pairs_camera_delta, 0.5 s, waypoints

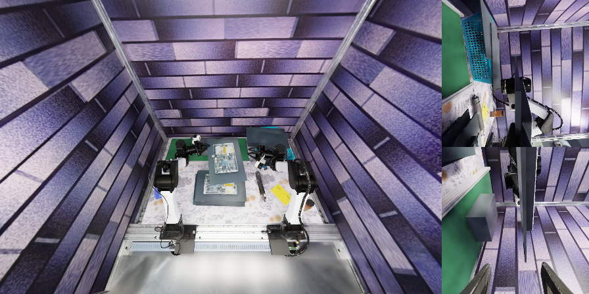R 194 32 898, -98 -15 13, -1 -62 -78, 51. L -85 -7 916, 96 -23 14, -2 -57 -82, 3. Camera 920, -2 -63 -78

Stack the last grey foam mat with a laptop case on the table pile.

R: position x=+0 y=+0 z=+0 rotation rx=-0.2 ry=+0.4 rz=-0.1 grip=+1 | L: position x=-1 y=+4 z=+8 rotation rx=-3.3 ry=-0.2 rz=-0.4 grip=-3
